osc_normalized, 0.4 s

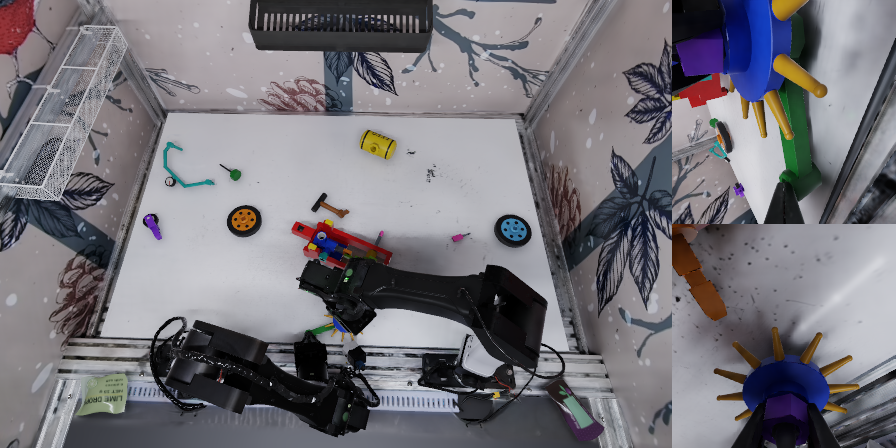R 99 -29 54, -1 6 -100, -71 -70 -3, 27. L 57 54 34, 80 16 -58, -58 -3 -81, 0. Camera -100 -22 908, 45 3 -89, 4 -100 -1

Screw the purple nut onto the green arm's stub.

[0.004, 0.001, 0.000, -0.001, 0.002, -0.006, 0.14, 0.002, 0.001, 0.000, 0.000, 0.000, 0.000, 1.00]
